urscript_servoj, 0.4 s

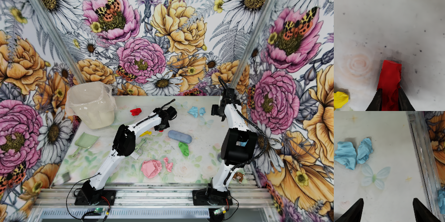R joints -13 105 91 -46 0 -1, 450 -404 156, 48 -11 -87, -20 -98 1, 71. L joints -43 150 137 -67 -22 -59, 435 -18 19, 36 17 -92, 32 -95 -5, 21. Camera -130 -72 878, 64 0 -77, 0 -100 0
servoj([-0.2232, 1.8304, 1.5796, -0.7997, -0.0033, -0.0141]) # right
rq_move(63) # right
servoj([-0.7463, 2.6212, 2.3908, -1.1767, -0.3798, -1.0365]) # left
rq_move(197) # left

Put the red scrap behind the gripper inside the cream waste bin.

rq_move(64) # right
servoj([-0.6298, 2.1800, 2.1623, -1.2472, -0.4294, -0.7838]) # left
rq_move(255) # left
